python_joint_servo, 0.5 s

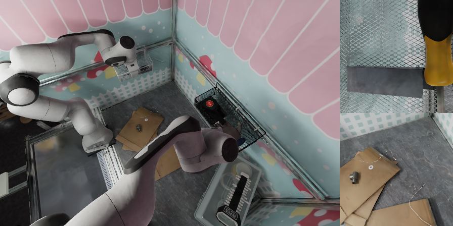R joints 7 -18 4 -130 39 113 -35, 447 -117 438, 0 58 -82, 97 -21 -15, 65. L joints 6 -30 10 -143 37 117 45, 374 501 394, 0 47 -88, -2 -88 -47, 27. Camera 232 -302 1087, 25 44 -86, 87 -49 0
right.servo_j([0.124, -0.322, 0.064, -2.265, 0.687, 1.977, -0.605])
right.gripper.move(0.065)
left.servo_j([0.097, -0.516, 0.182, -2.504, 0.642, 2.043, 0.785])
left.gripper.move(0.027)

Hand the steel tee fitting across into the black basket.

right.gripper.move(0.067)
left.servo_j([0.077, -0.571, 0.058, -2.333, 0.546, 1.795, 0.687])
left.gripper.move(0.028)
